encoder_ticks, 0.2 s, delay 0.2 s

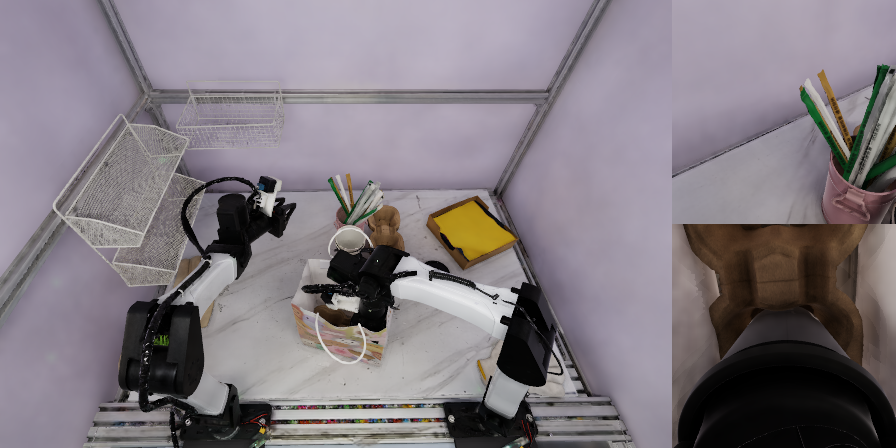R joints 55 102 89 -76 0 -13, 181 -27 133, 0 0 -100, 94 -35 0, 74. L joints -6 89 58 16 28 7, 459 177 246, 80 -56 -23, -57 -82 1, 30. Camera -119 58 876, 63 -1 -78, -1 -100 0
2679,3213,3056,1183,2050,1897,74,1979,3058,2703,2232,2369,2132,30

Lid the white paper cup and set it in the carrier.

2681,3214,3071,1169,2050,1899,87,1956,3094,2747,2197,2349,2093,30
